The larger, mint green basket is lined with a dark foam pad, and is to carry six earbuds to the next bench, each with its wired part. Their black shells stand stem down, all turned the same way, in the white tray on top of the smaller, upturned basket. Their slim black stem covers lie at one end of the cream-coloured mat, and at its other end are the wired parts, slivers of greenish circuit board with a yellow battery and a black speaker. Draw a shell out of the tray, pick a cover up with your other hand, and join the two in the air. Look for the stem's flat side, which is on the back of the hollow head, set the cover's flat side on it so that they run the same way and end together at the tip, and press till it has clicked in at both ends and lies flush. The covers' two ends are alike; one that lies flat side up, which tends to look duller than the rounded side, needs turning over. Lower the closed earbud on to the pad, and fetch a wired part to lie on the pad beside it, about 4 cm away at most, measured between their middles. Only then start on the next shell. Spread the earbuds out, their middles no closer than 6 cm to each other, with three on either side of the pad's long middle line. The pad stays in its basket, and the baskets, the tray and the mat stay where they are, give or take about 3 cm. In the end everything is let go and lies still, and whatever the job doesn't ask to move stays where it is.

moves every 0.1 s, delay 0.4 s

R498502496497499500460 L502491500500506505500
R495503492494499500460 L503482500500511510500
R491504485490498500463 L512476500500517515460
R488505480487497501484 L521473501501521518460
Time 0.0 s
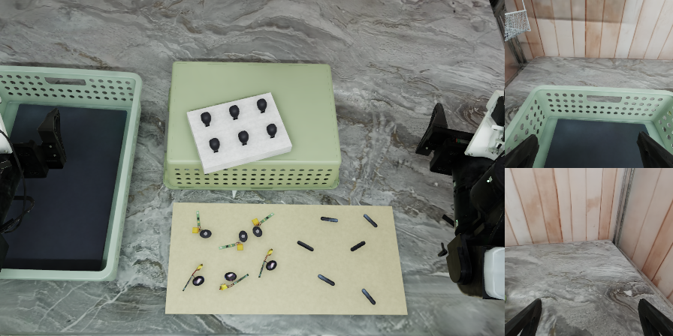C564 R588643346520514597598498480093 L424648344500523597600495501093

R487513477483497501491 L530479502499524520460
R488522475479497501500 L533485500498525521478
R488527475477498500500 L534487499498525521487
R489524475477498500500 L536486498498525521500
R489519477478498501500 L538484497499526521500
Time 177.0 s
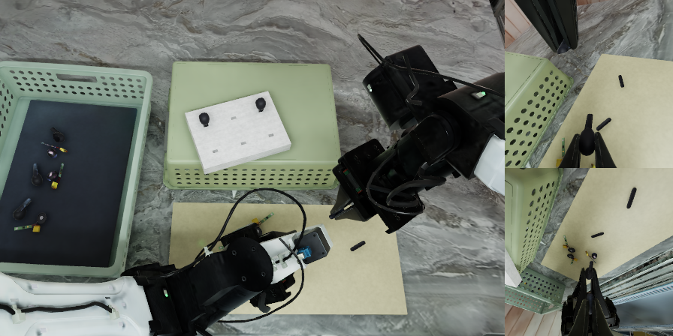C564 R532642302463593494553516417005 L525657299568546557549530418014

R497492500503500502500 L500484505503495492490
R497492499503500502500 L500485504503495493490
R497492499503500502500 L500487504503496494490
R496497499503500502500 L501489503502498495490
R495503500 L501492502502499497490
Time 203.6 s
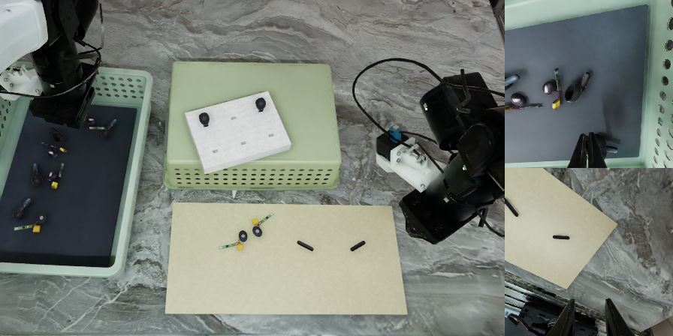C564 R565652301500600499583501555030 L436666349490599497518505598003

L503506499499497498497
L502506499499497498497
L502506498499497498497
L502504498499497498497
L502502498499497498497
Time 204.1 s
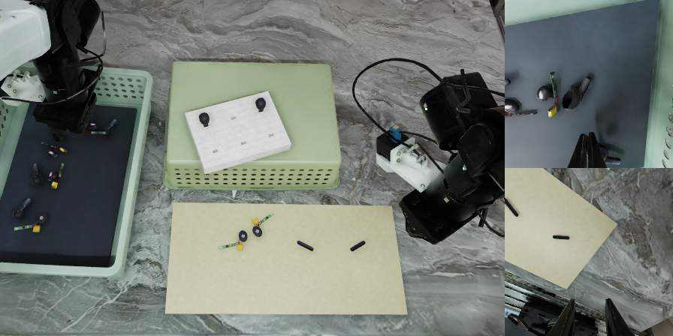C564 R565652301500600499583501555030 L436669349490599497518505598003

L502499498499497498497
L502498497499497498497
L502498497498497498497
L502498497498497498497
L502498497499497498497
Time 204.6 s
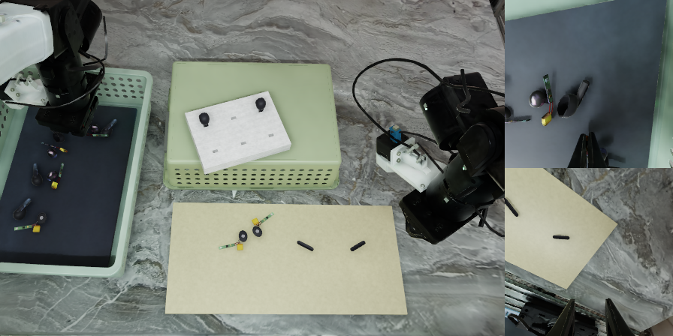C564 R565652301500600499583501555030 L436671349490599497518505598003

L501498497
L501497498
L500497498
L500497499
L500497500
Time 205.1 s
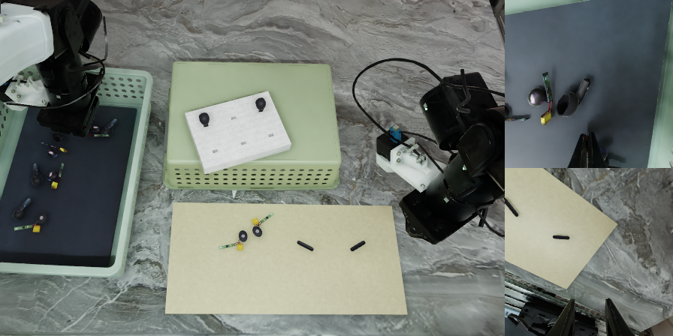C564 R565652301500600499583501555030 L437672349491600497516505599003

L500498501
L500498502
L500498502
L500498502
L500498502
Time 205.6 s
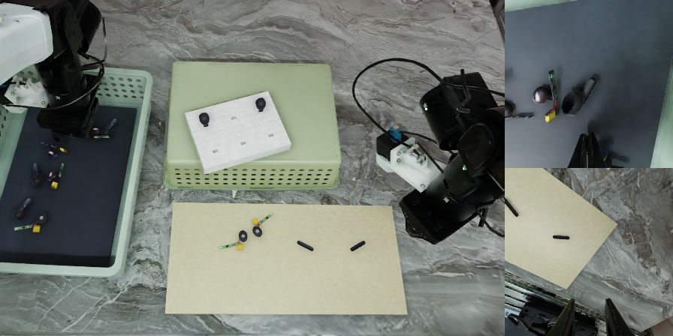C564 R565652301500600499583501555030 L437672348492600495515506599003

L500498502
L500498502
L500498502
L500498502
L500498502
L500498502
L500498502
L500498501
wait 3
L499500500
L498501499
L497502499
L497502499
L498502498
L499502498
L500502497500501500514
L500502497499501500510
L499502497499501500508
L500502497
L499502497
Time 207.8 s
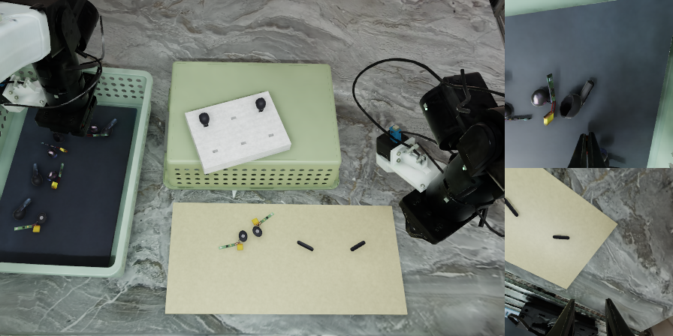C564 R565652301500600499583501555030 L436672349492600496514505599005

L500502498
hold
hold
hold
hold
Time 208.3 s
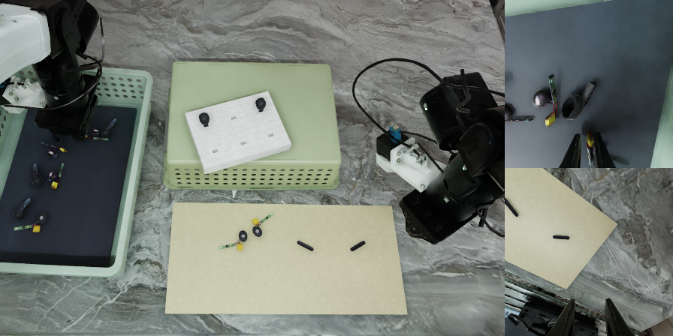C564 R565652301500600499583501555030 L436672348492600495515506599013

hold
R494504500500498500500 L500493500500508500500
R487507500500495500500 L500486500500515499500
R479512500500491500500 L498480496500522499514
R472517500501489500500 L496477492499526499514
R470520501501488500500 L493481486498528499508
R470521502501489501500 L491489480497529499500
R470520504502489501500 L490498475496529500500
R469520504502489501500 L490501477496529499500
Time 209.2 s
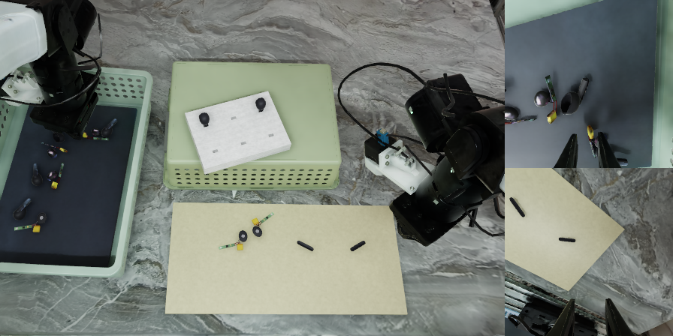C564 R562654301501600498579501561030 L436669348492600498529504596023

R468519503502489501500 L491501481498530499500
R468520503502489501500 L491501485500530498500
R469520503502489501500 L492501485501530498500
R469519503502489501500 L492501486501530498500
R468519503502489502500 L492501487501530497500
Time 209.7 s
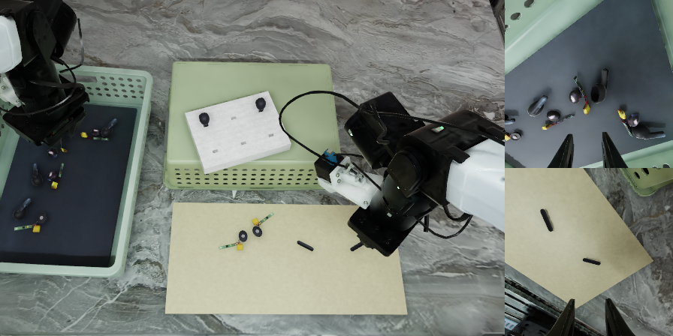C564 R549661300501600497566501575030 L432665339493600497561507579027

R467518504502489502500 L492501488501531497500
R473520506502490502500 L493502488501531498500
R479521507503492503500 L494502489501531498500
R486515508503494503500 L495502490501531498500
R491509507503496503500 L494502490500530498500
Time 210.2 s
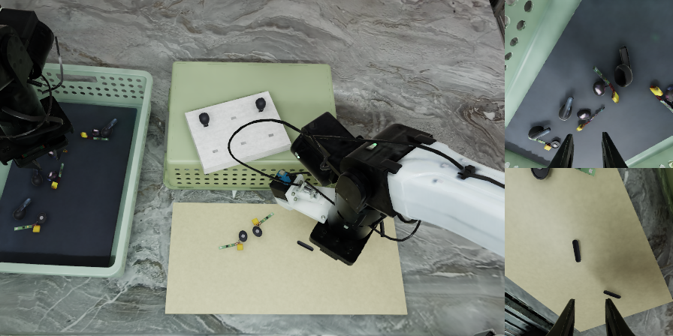C564 R538669299503600496553502585030 L428665331494600498585506553027

R495506503502497502500 L494502490500530498500
R497504500501497501500 L494502490500530497500
R498504499501497501500 L494502489500530497500
R499504498 L494502489501531497500
R499504498 L494502488501531498500
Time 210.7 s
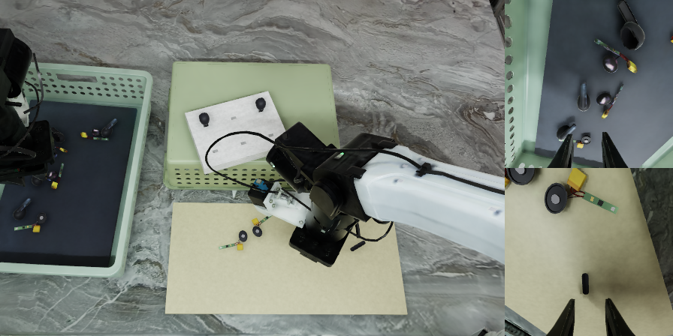C564 R533674301501600498549501587030 L425665324496600498598505520027

R499503499 L494502489501531498500
L495502491501529498500
L496503493500526497500
L497504494500523497500
L499506498500518498500
